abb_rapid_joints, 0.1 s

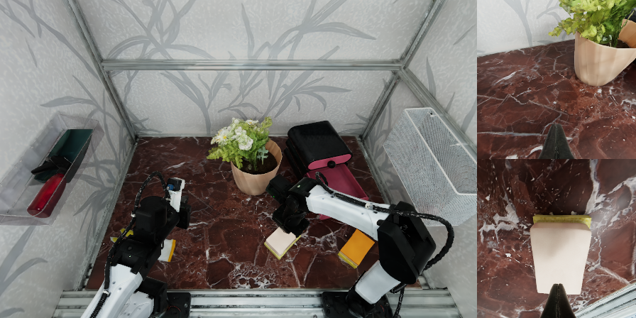R joints 42 95 66 -60 -1 87, 215 -107 87, 1 3 -100, -73 -69 -3, 0. L joints -15 36 28 -17 2 0, 264 224 208, 86 -27 -43, -30 -95 1, 0. Camera -131 57 882, 64 0 -77, 0 -100 0
T_ROB_R: MoveAbsJ [42.1,94.6,65.9,-59.8,-1.0,87.5], vmax, fine, tool0;
T_ROB_R: g_MoveTo 0.0;
T_ROB_L: MoveAbsJ [-15.2,36.4,28.0,-17.3,1.6,0.0], vmax, fine, tool0;
T_ROB_L: g_MoveTo 0.0;

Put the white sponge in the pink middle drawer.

T_ROB_R: MoveAbsJ [42.5,96.2,66.4,-60.6,-0.2,88.3], vmax, fine, tool0;
